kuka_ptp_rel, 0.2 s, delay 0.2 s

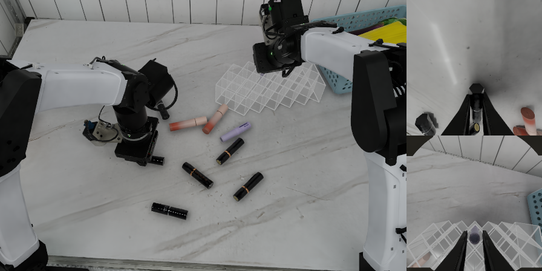R joints 18 124 95 -23 1 2, 531 -133 78, 59 17 -79, 28 -96 0, 29. L joints -29 107 67 -50 0 -112, 282 142 16, 0 0 -100, 99 -15 0, 20. Camera -149 -21 728, 57 4 -82, 6 -100 -1

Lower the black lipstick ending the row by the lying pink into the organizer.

R: PTP_REL {A1 1.60, A2 -5.08, A3 -3.02, A4 -0.88, A5 -0.87, A6 5.29}
R: GRIP(44.5)
L: PTP_REL {A1 2.16, A2 1.49, A3 6.83, A4 -6.38, A5 6.23, A6 2.48}
L: GRIP(8.3)
